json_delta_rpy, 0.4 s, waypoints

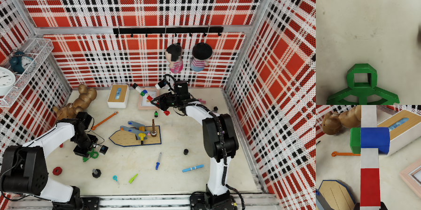R 464 -45 193, 34 86 -37, 83 -46 -32, 16. L 238 283 63, -3 -1 -100, -96 29 2, 54. Camera -133 -64 879, 64 0 -77, -1 -100 -1

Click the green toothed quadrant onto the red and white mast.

{"right": {"grip": 0.00}, "left": {"position": {"x": 6.0, "y": -4.2, "z": -44.1}, "rotation": {"roll": -0.4, "pitch": -1.3, "yaw": 0.1}}}
